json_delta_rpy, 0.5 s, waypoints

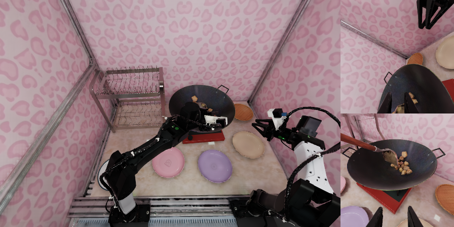R 319 -346 290, 75 60 -28, 62 -79 -2, 30. L 337 -137 351, 44 -88 -19, -58 -11 -81, 18. Camera -96 80 871, 66 0 -75, -3 -100 -3

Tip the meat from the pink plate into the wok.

{"right": {"position": {"x": -0.1, "y": 0.1, "z": 0.1}, "rotation": {"roll": 0.1, "pitch": 0.0, "yaw": 0.1}, "grip": 0.33}, "left": {"position": {"x": -4.5, "y": -4.6, "z": 13.3}, "rotation": {"roll": -1.6, "pitch": -0.5, "yaw": -0.5}, "grip": 0.00}}
